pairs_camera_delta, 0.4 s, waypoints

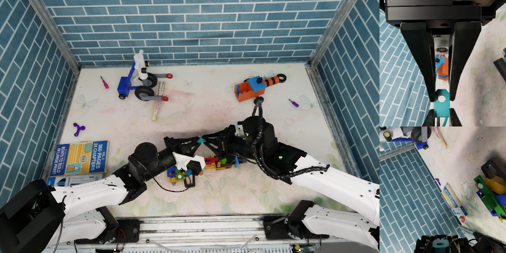R 53 42 726, -79 -13 59, 22 85 48, 16. L 21 48 729, 82 -43 39, 22 85 48, 16. Camera 833, -1 -51 -86

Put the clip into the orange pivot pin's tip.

R: position x=+0 y=+0 z=+0 rotation rx=+0.4 ry=+0.0 rz=+0.0 grip=+13 | L: position x=-1 y=+0 z=+1 rotation rx=-0.1 ry=+0.0 rz=-0.1 grip=-12
